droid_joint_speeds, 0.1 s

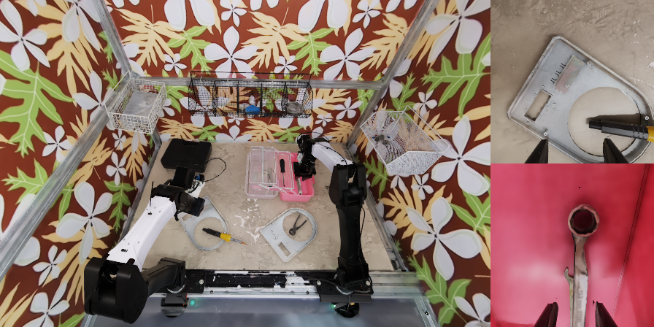R joints 9 136 116 -69 -4 11, 455 -218 40, 0 7 -100, -5 -100 -7, 28. L joints -10 66 50 -53 3 7, 244 254 136, 32 -11 -94, -32 -95 0, 45. Camera -127 65 865, 63 -1 -77, 0 -100 1

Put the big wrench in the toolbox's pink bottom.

[0.00, -0.01, -0.01, 0.01, 0.00, 0.00, 0.66, 0.00, 0.00, 0.00, 0.00, 0.00, 0.00, 0.52]
